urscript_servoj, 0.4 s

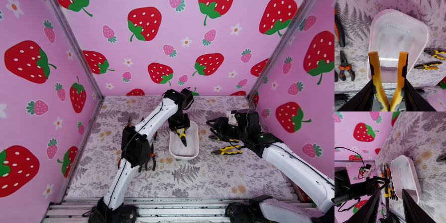R joints 15 71 50 -17 -23 61, 341 -150 210, 62 56 -55, -26 -51 -82, 49. L joints -38 137 140 -87 9 -48, 360 -6 143, -4 -17 -99, 16 -97 16, 54. Camera -49 63 797, 64 0 -77, -1 -100 -1
servoj([0.2638, 1.2334, 0.8641, -0.2977, -0.3981, 1.0675]) # right
rq_move(120) # right
servoj([-0.6617, 2.3890, 2.4386, -1.5243, 0.1579, -0.8295]) # left
rq_move(107) # left

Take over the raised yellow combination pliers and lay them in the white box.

servoj([0.2752, 1.3168, 0.9128, -0.5732, -0.3077, 1.2093]) # right
rq_move(119) # right
servoj([-0.7281, 2.3961, 2.3436, -1.3746, -0.1121, -0.7144]) # left
rq_move(216) # left
